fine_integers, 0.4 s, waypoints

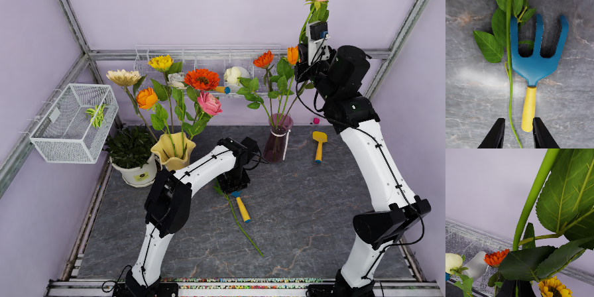R 509 -148 543, 96 26 10, 24 -94 23, 5. L 326 28 90, 5 -2 -100, 36 -93 4, 27. Camera -139 64 889, 64 0 -77, 0 -100 0
50850,-14813,54328,-20212,-5168,-23108,459,32612,2820,8955,30528,5767,707,2689

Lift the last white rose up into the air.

50703,-15236,55675,-19434,-5147,-23826,0,31922,3234,8222,30995,5652,-201,2636
